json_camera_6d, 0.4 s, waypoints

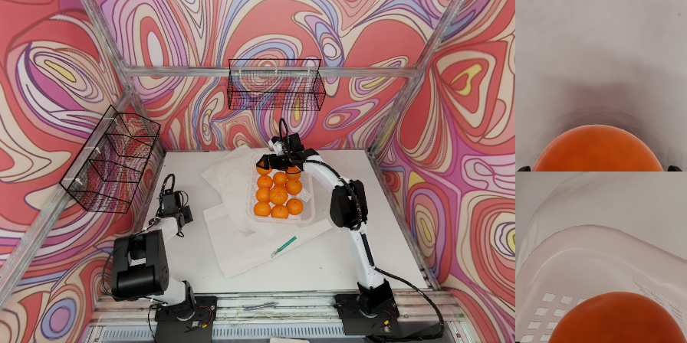R 38 -29 1014, -71 14 69, 70 3 71, 91. L -345 190 936, -33 10 94, 91 -24 34, 74. Camera 881, 0 -63 -77
{"right": {"position": [0.038, -0.029, 1.014], "rotation": [-0.082, -0.989, 0.120, 0.702, 0.028, 0.712], "gripper": 0.091}, "left": {"position": [-0.345, 0.190, 0.936], "rotation": [-0.259, -0.966, 0.015, 0.908, -0.238, 0.344], "gripper": 0.074}}

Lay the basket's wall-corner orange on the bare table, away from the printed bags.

{"right": {"position": [0.037, -0.020, 1.021], "rotation": [-0.088, -0.987, 0.135, 0.712, 0.032, 0.701], "gripper": 0.092}, "left": {"position": [-0.345, 0.189, 0.936], "rotation": [-0.260, -0.966, 0.018, 0.908, -0.237, 0.346], "gripper": 0.074}}
